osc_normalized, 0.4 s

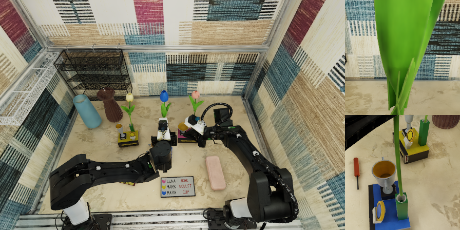R 308 -125 210, 23 87 -44, 96 -27 -1, 0. L 329 -31 264, 100 -1 -2, -1 -100 1, 4. Camera -116 -60 887, 62 -1 -78, -3 -100 -1

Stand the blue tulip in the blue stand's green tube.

[0.000, 0.000, 0.000, 0.000, 0.000, 0.000, 1.00, 0.009, -0.010, -0.064, 0.040, 0.018, 0.002, 1.00]
